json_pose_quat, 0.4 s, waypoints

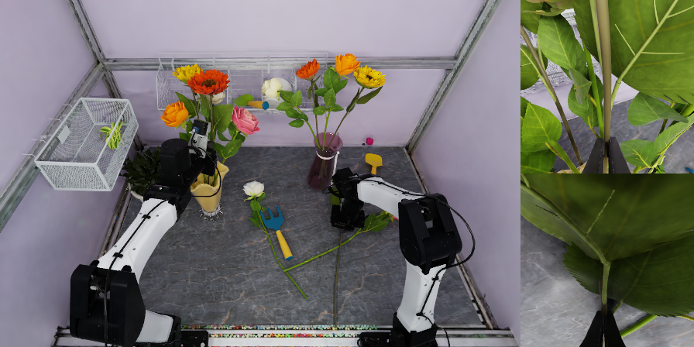R 344 -209 14, -1 0 -100, -24 -97 0, 4. L 454 210 305, 93 -28 -23, -31 -94 -12, 1. Camera -139 64 889, 64 0 -77, 0 -100 0
{"right": {"position": [0.344, -0.209, 0.014], "rotation": [0.001, 0.993, -0.119, -0.007], "gripper": 0.004}, "left": {"position": [0.454, 0.210, 0.305], "rotation": [0.050, 0.768, -0.161, 0.618], "gripper": 0.001}}

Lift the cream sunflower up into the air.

{"right": {"position": [0.337, -0.204, 0.054], "rotation": [-0.007, 0.994, -0.102, 0.047], "gripper": 0.000}, "left": {"position": [0.454, 0.211, 0.306], "rotation": [0.048, 0.768, -0.160, 0.619], "gripper": 0.026}}
